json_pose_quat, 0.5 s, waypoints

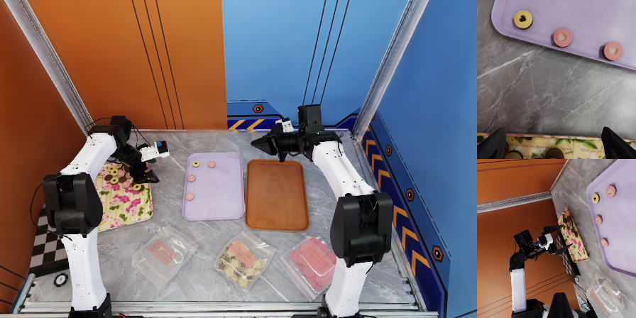R 457 -114 259, 32 87 -38, -23 -32 -92, 0. L 479 243 99, 17 -42 -89, -95 -29 -5, 88. Camera -128 -62 881, 64 0 -77, 0 -100 -1
{"right": {"position": [0.457, -0.114, 0.259], "rotation": [0.552, -0.809, 0.190, -0.070], "gripper": 0.000}, "left": {"position": [0.479, 0.243, 0.099], "rotation": [0.119, 0.779, -0.582, 0.200], "gripper": 0.088}}

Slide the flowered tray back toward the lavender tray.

{"left": {"position": [0.472, 0.297, 0.057], "rotation": [0.118, 0.794, -0.579, 0.143]}}
